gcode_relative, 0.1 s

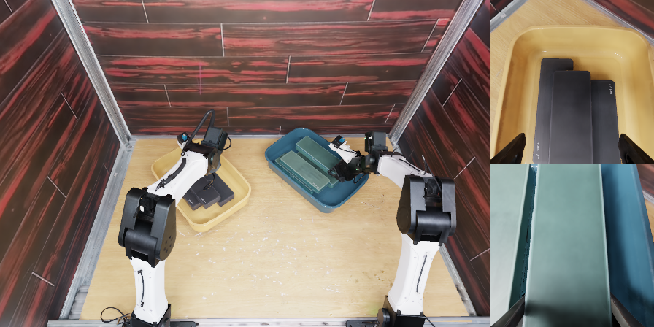R 528 -270 66, 51 42 -75, 65 -76 2, 68. L 471 238 140, 50 40 -77, 62 -78 0, 86. Camera -123 70 896, 63 0 -78, -1 -100 0

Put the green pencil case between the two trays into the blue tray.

T1 G91 G1 X0.0 Y0.0 Z-0.6 A0.0 B0.0 C0.0 S55.6
T2 G91 G1 X0.0 Y0.0 Z0.0 A0.0 B0.0 C0.0 S86.1
